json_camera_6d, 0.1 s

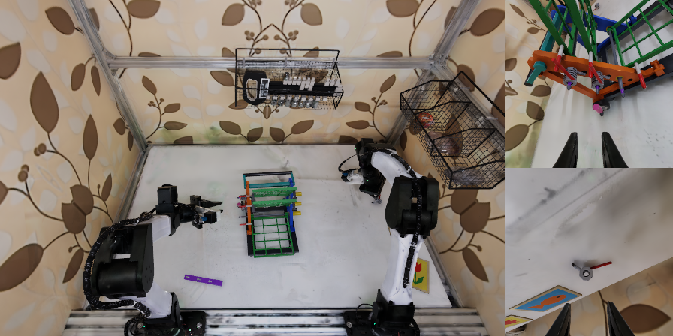R 469 91 996, 46 56 68, 48 -81 34, 33. L -116 136 902, 84 -9 54, 5 100 9, 22. Camera 898, 0 -63 -77
{"right": {"position": [0.469, 0.091, 0.996], "rotation": [-0.745, -0.169, 0.645, 0.479, -0.809, 0.341], "gripper": 0.033}, "left": {"position": [-0.116, 0.136, 0.902], "rotation": [0.541, 0.050, -0.839, 0.045, 0.995, 0.089], "gripper": 0.022}}

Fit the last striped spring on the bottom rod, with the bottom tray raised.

{"right": {"position": [0.470, 0.095, 0.997], "rotation": [-0.745, -0.156, 0.649, 0.478, -0.803, 0.356], "gripper": 0.033}, "left": {"position": [-0.116, 0.136, 0.902], "rotation": [0.542, 0.051, -0.839, 0.044, 0.995, 0.089], "gripper": 0.022}}
